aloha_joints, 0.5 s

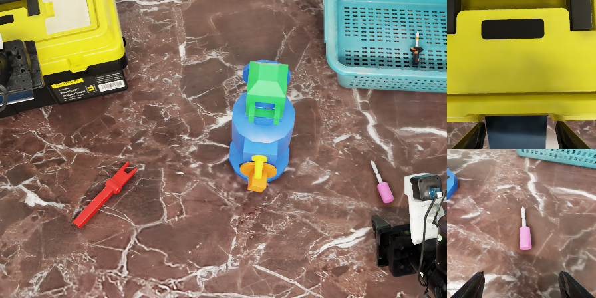R joints 9 45 7 -2 -1 -1, 246 -261 55, 75 14 -65, 18 -98 0, 75. L joints 0 101 86 -47 -7 -11, 439 326 166, 47 12 -88, 23 -97 -1, 73. Camera 7 -2 857, 41 1 -91, 0 -100 -1
[0.000, 1.764, 1.508, -0.815, -0.116, -0.196, 0.78, 0.163, 0.782, 0.126, -0.031, -0.012, -0.010, 0.81]

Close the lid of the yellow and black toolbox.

[0.014, 1.848, 1.641, -1.091, -0.065, -0.213, 0.79, 0.163, 0.782, 0.126, -0.031, -0.012, -0.010, 0.81]
